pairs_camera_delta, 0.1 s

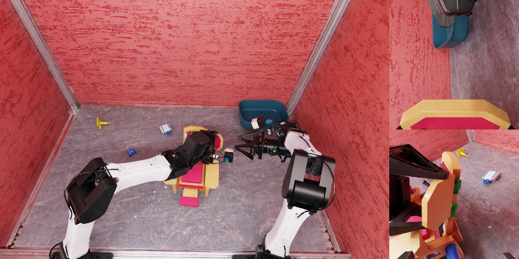R 175 50 867, -94 -11 32, 33 -46 82, 65. L 75 48 871, 54 -30 79, -6 92 39, 69. Camera 872, 2 -63 -78

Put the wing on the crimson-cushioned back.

R: position x=+0 y=+0 z=+0 rotation rx=+0.0 ry=-0.1 rz=+0.1 grip=+1 | L: position x=+0 y=+0 z=+3 rotation rx=-0.8 ry=-1.2 rz=-0.3 grip=-11
